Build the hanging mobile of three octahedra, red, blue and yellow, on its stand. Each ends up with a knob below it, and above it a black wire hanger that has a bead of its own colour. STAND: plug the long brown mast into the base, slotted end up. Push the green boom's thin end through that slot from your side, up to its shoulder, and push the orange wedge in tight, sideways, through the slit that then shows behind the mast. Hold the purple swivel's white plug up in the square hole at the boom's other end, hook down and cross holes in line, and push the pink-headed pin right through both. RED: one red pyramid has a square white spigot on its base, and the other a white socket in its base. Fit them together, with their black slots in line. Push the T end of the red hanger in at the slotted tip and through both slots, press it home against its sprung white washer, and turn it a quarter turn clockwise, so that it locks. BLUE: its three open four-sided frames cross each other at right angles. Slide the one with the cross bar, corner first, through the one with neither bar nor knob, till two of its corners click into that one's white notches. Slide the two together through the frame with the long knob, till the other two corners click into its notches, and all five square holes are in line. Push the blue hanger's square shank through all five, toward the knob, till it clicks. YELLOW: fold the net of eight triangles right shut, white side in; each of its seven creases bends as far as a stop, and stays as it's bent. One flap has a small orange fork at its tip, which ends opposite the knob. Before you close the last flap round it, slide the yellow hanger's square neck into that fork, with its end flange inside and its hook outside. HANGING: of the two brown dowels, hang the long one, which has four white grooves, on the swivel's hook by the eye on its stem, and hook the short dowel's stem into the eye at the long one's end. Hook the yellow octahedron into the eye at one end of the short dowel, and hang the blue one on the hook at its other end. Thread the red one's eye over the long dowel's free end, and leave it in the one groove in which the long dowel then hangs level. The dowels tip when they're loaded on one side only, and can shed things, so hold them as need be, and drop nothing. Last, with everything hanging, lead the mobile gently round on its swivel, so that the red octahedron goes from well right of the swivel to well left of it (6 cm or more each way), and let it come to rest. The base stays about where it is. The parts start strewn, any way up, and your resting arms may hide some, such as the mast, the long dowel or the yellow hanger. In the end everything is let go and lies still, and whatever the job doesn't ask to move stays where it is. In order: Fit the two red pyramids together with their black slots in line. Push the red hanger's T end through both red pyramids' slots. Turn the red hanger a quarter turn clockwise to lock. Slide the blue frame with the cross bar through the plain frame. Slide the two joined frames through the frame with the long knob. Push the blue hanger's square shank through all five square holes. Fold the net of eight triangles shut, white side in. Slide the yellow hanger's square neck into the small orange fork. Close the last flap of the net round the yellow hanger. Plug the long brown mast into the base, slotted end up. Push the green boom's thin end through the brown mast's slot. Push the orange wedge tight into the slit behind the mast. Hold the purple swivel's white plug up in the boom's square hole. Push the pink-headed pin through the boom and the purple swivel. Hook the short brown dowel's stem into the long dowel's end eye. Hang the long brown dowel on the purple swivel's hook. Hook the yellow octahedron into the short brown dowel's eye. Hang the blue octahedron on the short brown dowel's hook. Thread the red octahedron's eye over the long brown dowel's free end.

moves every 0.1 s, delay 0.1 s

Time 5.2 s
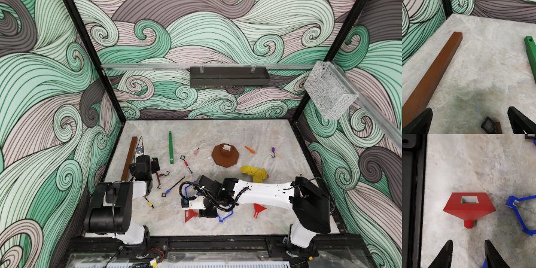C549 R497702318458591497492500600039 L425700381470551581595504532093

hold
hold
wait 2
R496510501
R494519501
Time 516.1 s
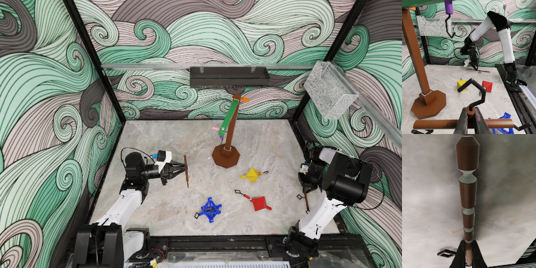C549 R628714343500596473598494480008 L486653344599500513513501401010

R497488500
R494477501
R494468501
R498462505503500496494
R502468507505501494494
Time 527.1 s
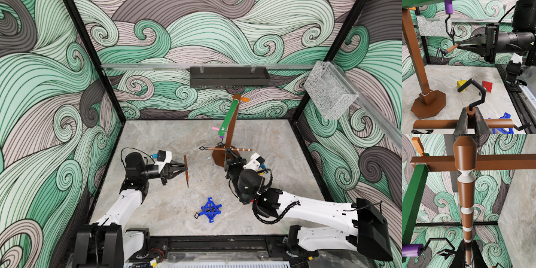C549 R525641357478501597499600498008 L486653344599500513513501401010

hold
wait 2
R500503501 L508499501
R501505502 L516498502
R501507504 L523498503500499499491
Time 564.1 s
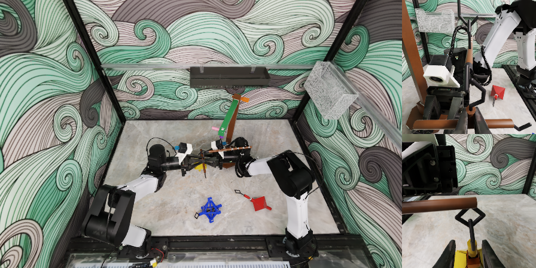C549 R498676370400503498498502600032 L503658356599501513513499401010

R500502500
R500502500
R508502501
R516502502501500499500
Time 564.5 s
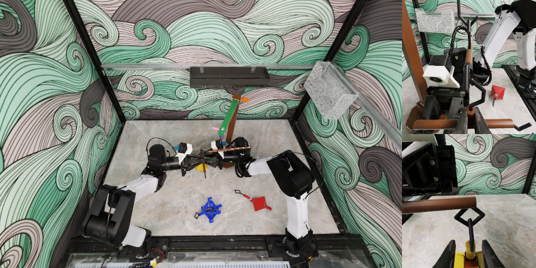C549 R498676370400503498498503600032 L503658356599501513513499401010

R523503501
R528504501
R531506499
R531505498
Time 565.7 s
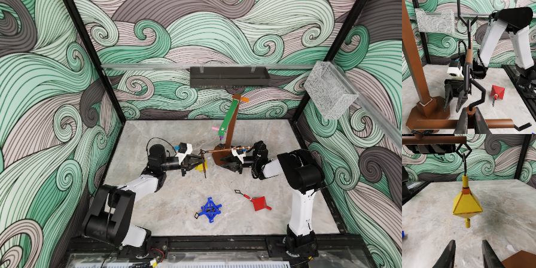C549 R524690371400509502502502600032 L503658356599501513513499401010

R524503463504498486500
R524506455502497485500
R518510464499497488500
R514508460498497487500
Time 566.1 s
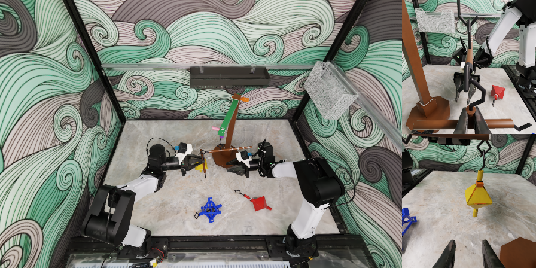C549 R531688364402520502501494600032 L503658356599501513513499401010

R510505455497496485500
R508501458498496486500
R506494456499496485500
R503495451497495484500
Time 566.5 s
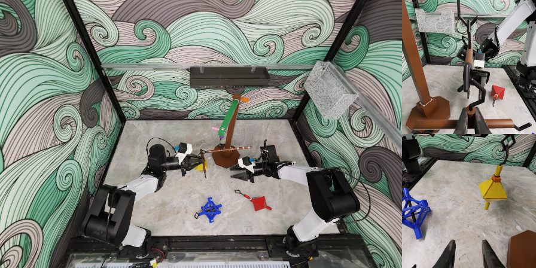C549 R534686355405531501498491600032 L503658356599501513513500401010

R502496455496496485500
R503493453497496484500
R504494452496496482500
R504495456496497484500
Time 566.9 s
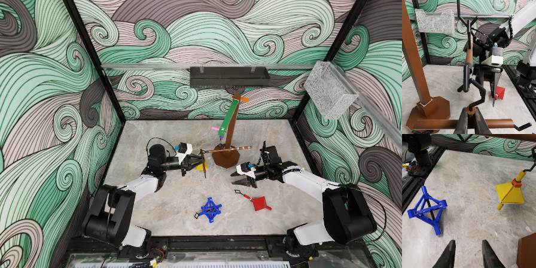C549 R533682344410543498493489599032 L503658356599501513513500401010

R504491456497497483500
R504489457498497482500
R503489463498497484500
R501490464498497483500
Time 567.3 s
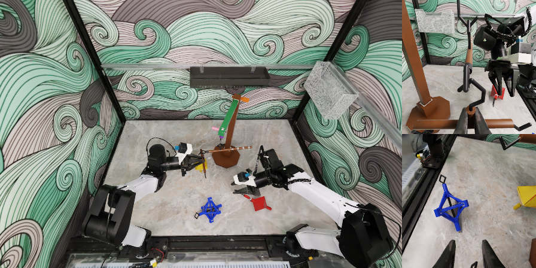C549 R532678332417556494485488598032 L503658356599501513513500401010

R499493464498497481500
R489500468499495479500
R484505476501495478500
R479512486501495477500
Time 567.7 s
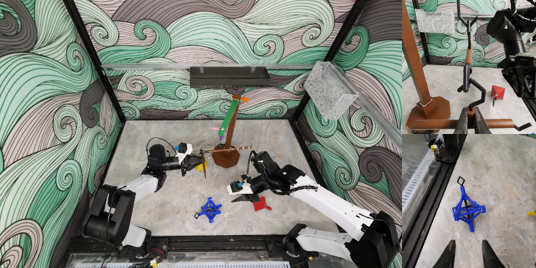C549 R527675322428568489475489596032 L503658356599501513513500401010

R477517491502496477500
R476516494503495477500
R477514494505494478500
R477512494505494479500
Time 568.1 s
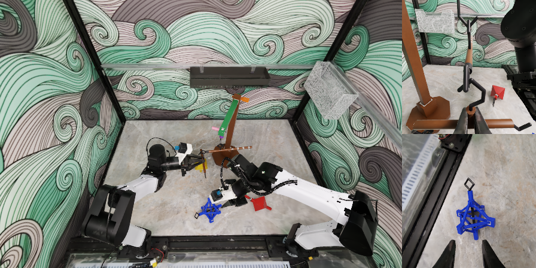C549 R516680318445582485464493593032 L503658356599501513513500401010

R481511493505494480500
R490509494503496484500
R495507495503496485500
R498506495502497487500
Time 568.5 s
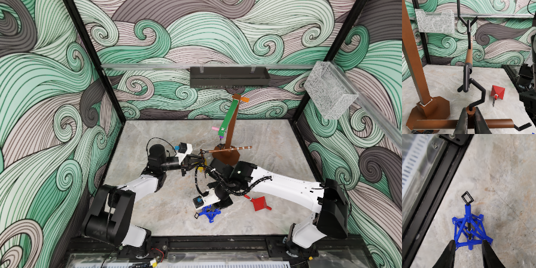C549 R506683317460590486456494590032 L503658356599501513513500401010

R497504494502496488500
R499504493501496489500
R502503494501497490500
R503502494500497491500
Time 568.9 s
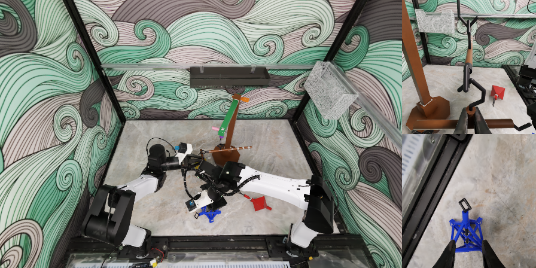C549 R502685317468594487452495588032 L503658356599501513513500401010

R503502493500497491500
R502501493500497491500
R502502493500496491500
R505501494500497492500
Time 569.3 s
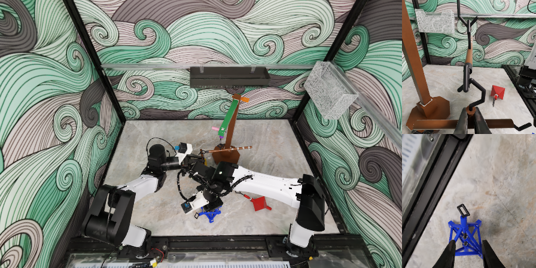C549 R500686317473595488450497587032 L503658356599501513513500401010

R509501494500498493500
R511500494499498495500
R510499495499499495500
R509498495499499496500
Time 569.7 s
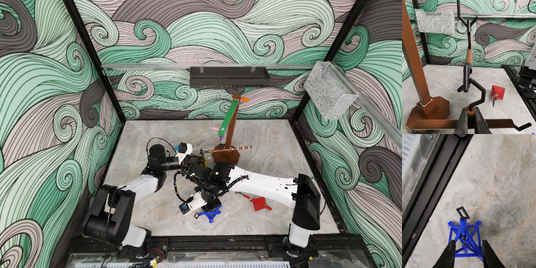C549 R499687316475596488449498586032 L503658356599501513513500401010

R509498495499498496500
R507498495499498497500
R505498496
R503498498
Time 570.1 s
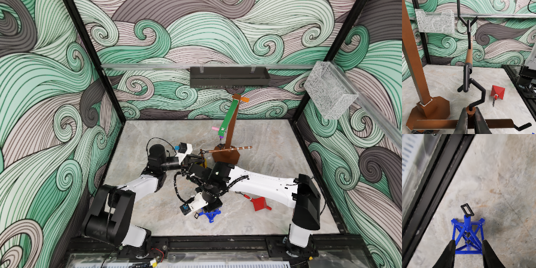C549 R501686315478597487449500586032 L503658356599501513513500401010

R501498499
hold
hold
hold
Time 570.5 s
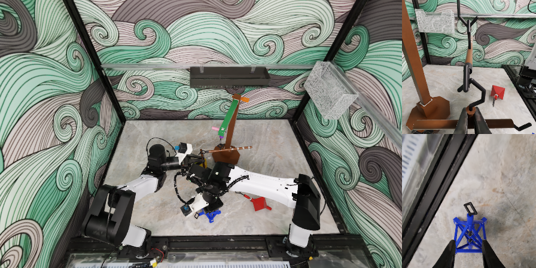C549 R501686315479597486448501586032 L503658356599501513513500401010

hold
R497510499501501500500
R496519499
R496525499
R497528499
R496526501
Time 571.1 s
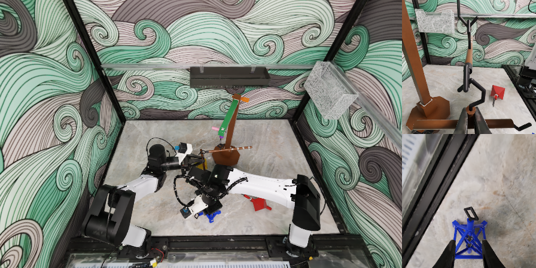C549 R501689314479597487447500585032 L503658356599501513513500401010

R495524501
R497523500
R498522500499503499500
R499519500499503499500
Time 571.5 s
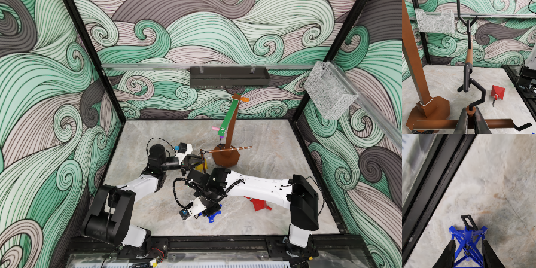C549 R499693314478597488447499585032 L503658356599501513513500401010

R499518500499503498500
R499519499
R500521498499502498500
R501519499499502498500
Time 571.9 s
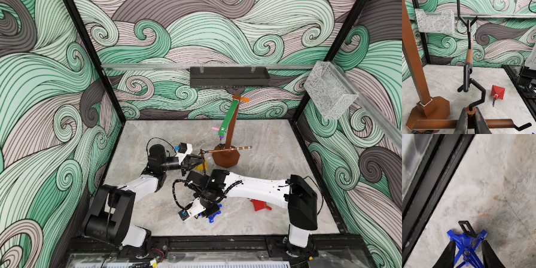C549 R498695314477597488448498585032 L503658356599501513513500401010

R502516499499502498500
R502513500499502498500
R503513500499502498500
R503513499499502497500
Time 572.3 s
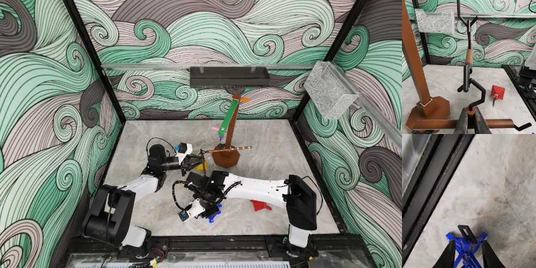C549 R498697314477597488447498585032 L503658356599501513513500401010

R503513499499502497500
R503510500499502498500
R502506500
R501502500
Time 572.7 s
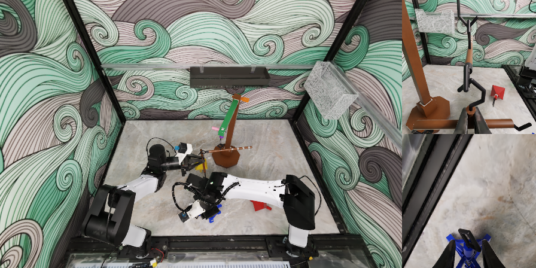C549 R499700314479597488449500586032 L503658356599501513513500401010

hold
hold
hold
hold
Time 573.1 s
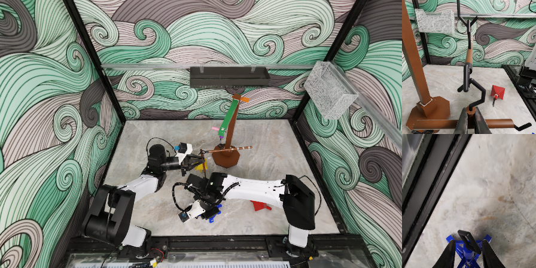C549 R499700314479597488449500586032 L503658356599501513513500401010

R501499500500500500468
R500499500500500500468
R500499500500500500488
R500499500500500500492
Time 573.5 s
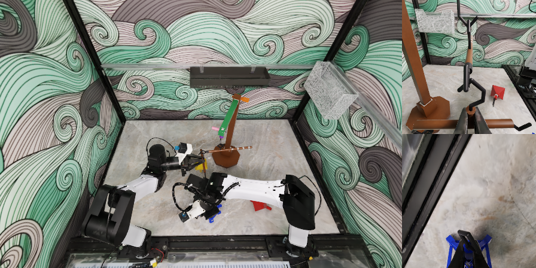C549 R499700314479597488449500586010 L503658356599501513513500401010

R500499500500500500492
R500499500500500500492
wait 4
R500487500
R500475500
R501465502500502503492
R501460504500505506492
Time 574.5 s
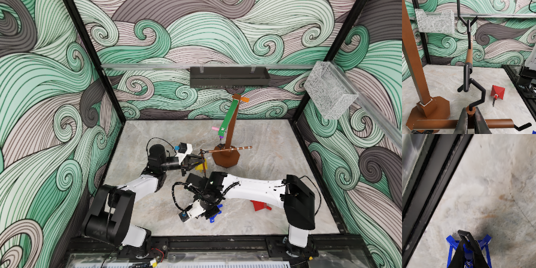C549 R499698314480597487449500586010 L503658356599501513513500401010

R505465504500510511492
R504468506501514516492
R504474508500517520492
R501479509500518522492
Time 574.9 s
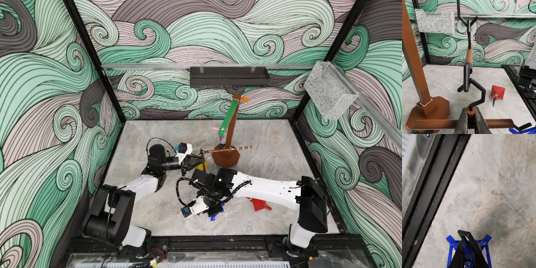C549 R501690314472595491457496590010 L503658356599501513513500401010

R496479511501519524492
R493477513501519525492
R490474514502519527492
R489472515502520528492
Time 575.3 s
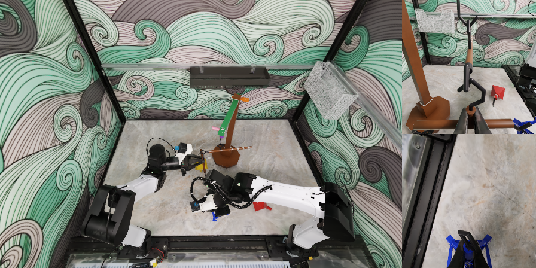C549 R506688315456590498475490596010 L503658356599501513513500401010

R490472515502520528492
R490470516503520528492
R490469517504520528492
R490468517504520529492
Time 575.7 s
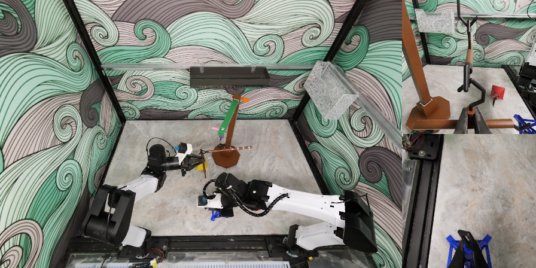C549 R507686316441580508496487599010 L503658356599501513513500401010

R491467518505521529492
R491465518505521530492
R492462519505521530492
R492460518505521531492
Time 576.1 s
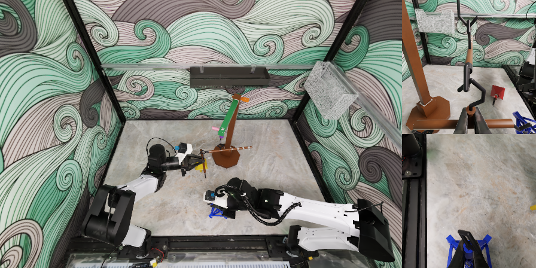C549 R510684319430568522518487598010 L503658356599501513513500401010

R492459517505521531492
R493459517506521531492
R495458517506521531492
R497456518506522532492
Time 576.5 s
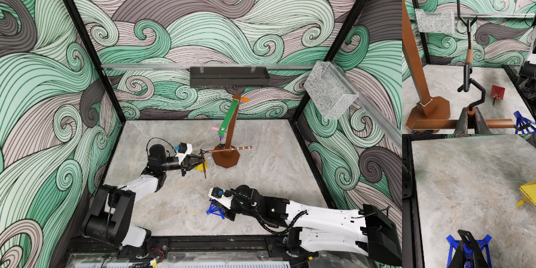C549 R511682321425555536537490592010 L503658356599501513513500401010

R496455519505521531492
R495455520505520531492
R488457523505516526492
R484463524505511521492
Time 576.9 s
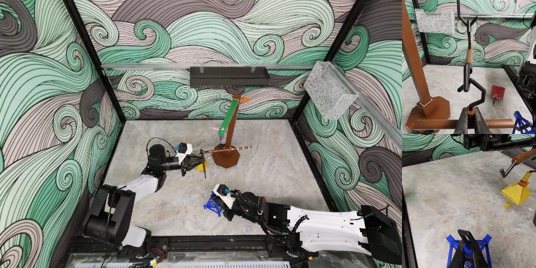C549 R511678325424541551554496584010 L503658356599501513513500401010

R484467520505507517492
R483464518505505516492
R484459519506504516492
R483459520506503515492
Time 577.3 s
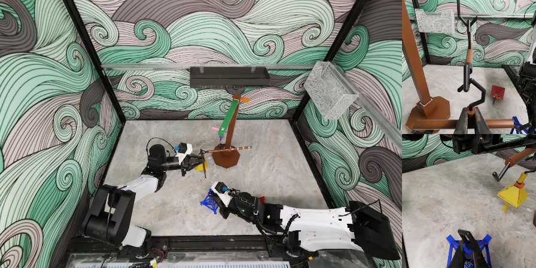C549 R508679328426538555559498581010 L503658356599501513513500401010

R485461518506503514491
R485463514505501513491
R487464513505500513491
R488464515506500513491
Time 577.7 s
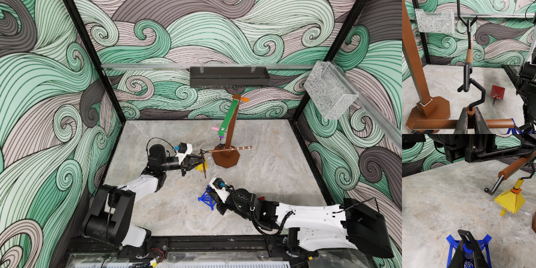C549 R506678332426537556560499580010 L503658356599501513513500401010

R489465515506500512491
R488466512506500512491
R489464509506500512491
R489465507506500512491
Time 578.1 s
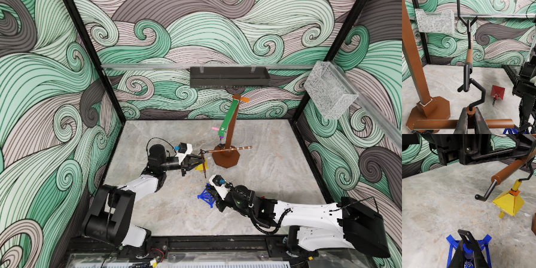C549 R506678334426537557561500579010 L503658356599501513513500401010

R490465507506500512491
R490465507507500512491
R491465508507500512491
R492468507506500511491
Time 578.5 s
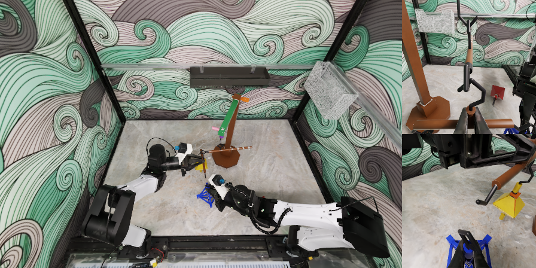C549 R505676334425535557561500580010 L503658356599501513513500401010

R494476505505500508491
R496485502503500505491
R498492500502500503491
R500497500
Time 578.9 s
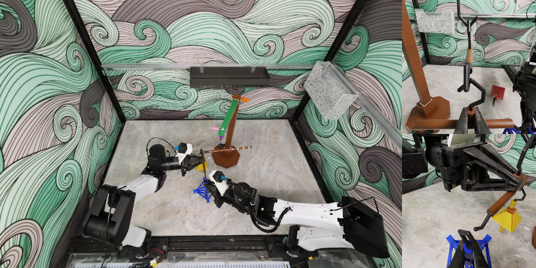C549 R503670336423526558561502580010 L503658356599501513513500401010

hold
hold
R501502499
R501503499
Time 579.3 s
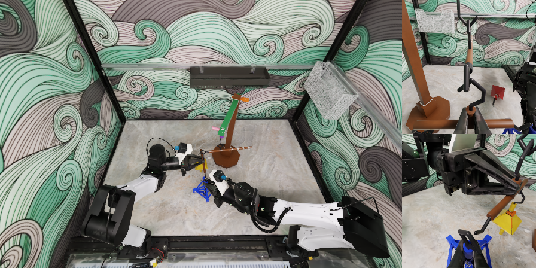C549 R503669336423525558561502580010 L503658356599501513513500401010

R501502499
R501503500
R501503500
R501502500
R501502500
R501502500
R500502502
R500502503500500498491
R499503505
R499503507
R498503509
R497501510
R495498508
